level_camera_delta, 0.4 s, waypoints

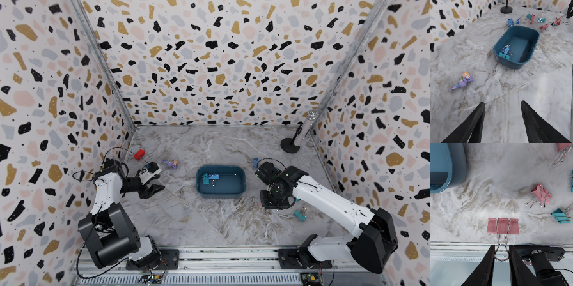R 237 768 296, -2 100 1, 100 2 0, 20. L -225 737 387, 70 59 40, 50 0 -87, 60. Camera 891, 1 77 64, 100 -2 0

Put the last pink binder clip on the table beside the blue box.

R508576487496499502480 L500500500500500500501
